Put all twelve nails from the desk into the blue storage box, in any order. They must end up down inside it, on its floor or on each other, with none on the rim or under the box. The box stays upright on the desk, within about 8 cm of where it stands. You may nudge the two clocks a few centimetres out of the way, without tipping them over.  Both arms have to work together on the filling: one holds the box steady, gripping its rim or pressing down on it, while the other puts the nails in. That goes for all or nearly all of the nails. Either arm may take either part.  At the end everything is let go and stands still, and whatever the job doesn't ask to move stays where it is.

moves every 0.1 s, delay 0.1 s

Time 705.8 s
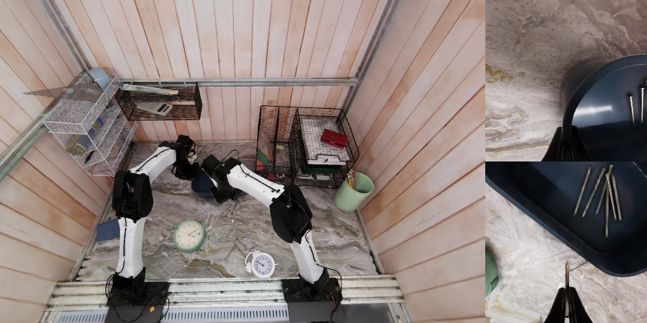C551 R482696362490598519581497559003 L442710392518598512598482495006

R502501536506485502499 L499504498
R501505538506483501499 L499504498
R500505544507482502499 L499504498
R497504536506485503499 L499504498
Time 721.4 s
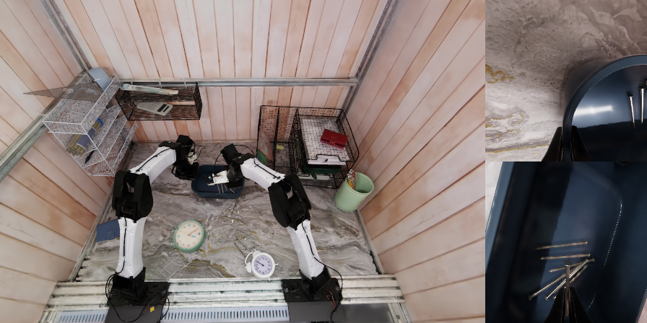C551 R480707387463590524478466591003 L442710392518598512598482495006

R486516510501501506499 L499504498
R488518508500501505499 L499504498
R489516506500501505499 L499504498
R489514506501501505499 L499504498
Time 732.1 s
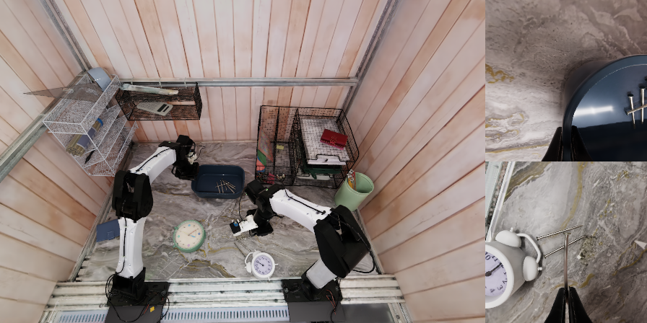C551 R508705324470593481462507592002 L442710392518598512598482495006

R503500500 L499504498
R502499501 L500504498
R501499502 L500504498
R500499502 L499504498
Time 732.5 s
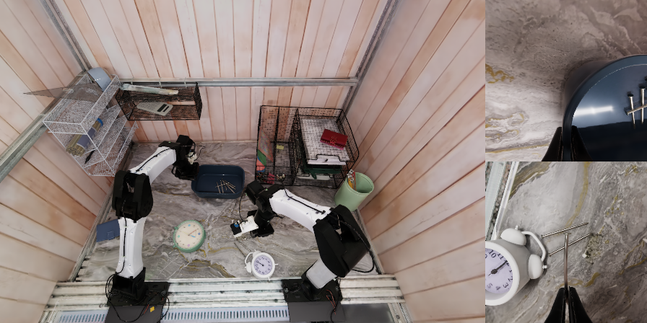C551 R509705323472594479462509592002 L442710392518598512598482495006

R499498502 L499504498
R499499502 L500504498
R499499502 L500504498
L499504498
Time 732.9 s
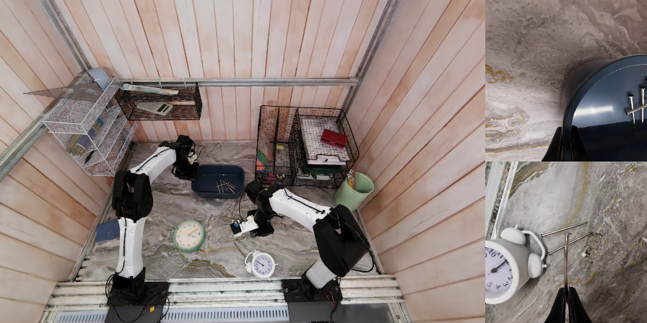C551 R509705324472594480462509592002 L442710392518598512598482495006

L500504498
L500504498
L500504498
R495497514503501500499 L499504498
R490494528506503499499 L500504498
R490494529506503499499 L500504498
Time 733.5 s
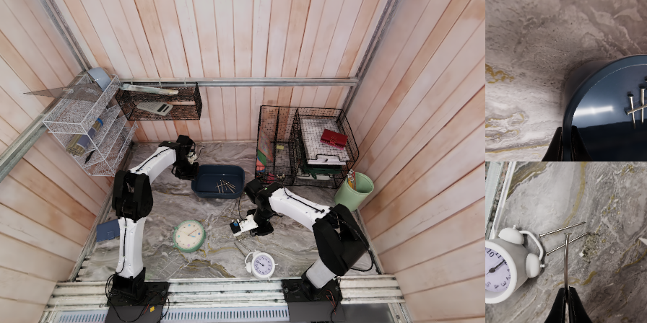C551 R508704326472594481462508592002 L442710392518598512598482495006

R490494532507503499499 L500504498
R490495535508503498499 L500504498
R488493541509504498499 L500504498
R487492543510505498499 L500503498
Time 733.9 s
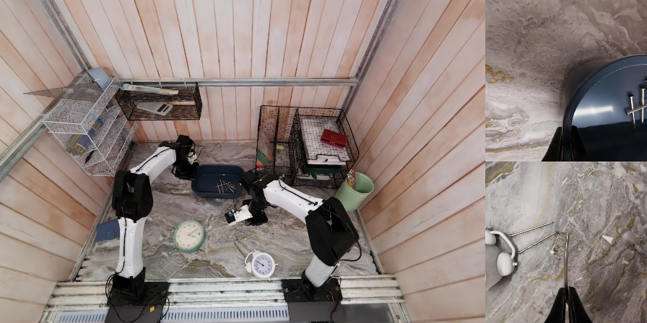C551 R504702336473595488464501593002 L442710392518598512598482495006

R488492543510505498499 L500504498
R488493543510505498499 L500504498
R488493544510505498499 L499504498
R488493545510505498499 L500504498
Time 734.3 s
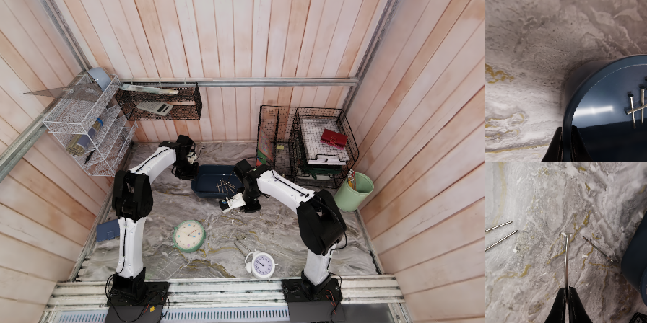C551 R499699349474597499467492594002 L442710392518598512598482495006

R488493545511505498499 L500504498
R488493545511505498499 L500504498
R489493544510505498499 L500504498
R488493544510506498499 L499504498
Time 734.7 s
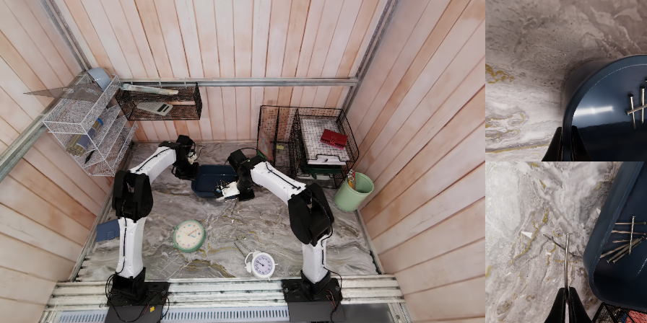C551 R494696363475596510470483594002 L442710392518598512598482495006

R488498545510506498499 L499504498
R488503544510506498499 L500504498
R489506543510505498499 L500504498
R490517539509504499499 L500504498
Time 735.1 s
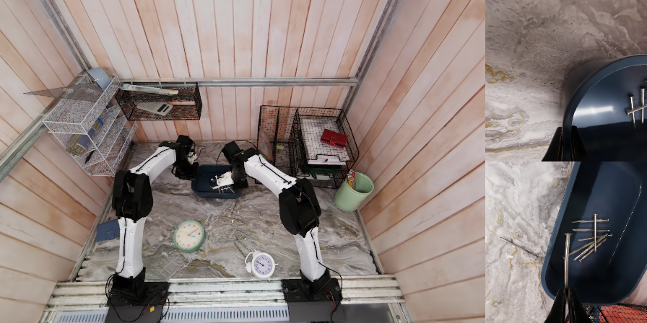C551 R489696376478596519474475593002 L442710392518598512598482495006

R490524535508504500499 L500504498
R490527531507503501499 L500504498
R491521527506503501499 L500504498
R492516522506502502499 L499504498
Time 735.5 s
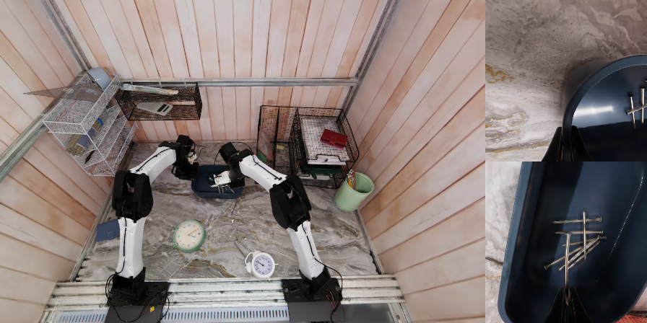C551 R487704384481596523475473593002 L442710392518598512598482495006

R493511518506502503499 L500504498
R494511515505502503499 L499504498
R495514512504502502499 L500504498
R497517509 L500503498
